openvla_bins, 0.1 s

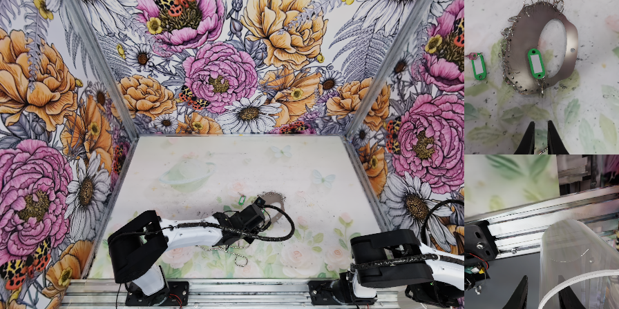R 547 421 681, 1 64 76, 98 15 -13, 31. L 71 263 856, 36 16 92, 77 50 -39, 13. Camera 886, 0 -65 -76

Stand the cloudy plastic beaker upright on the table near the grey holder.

128 128 128 128 128 128 88 128 128 128 128 127 127 40
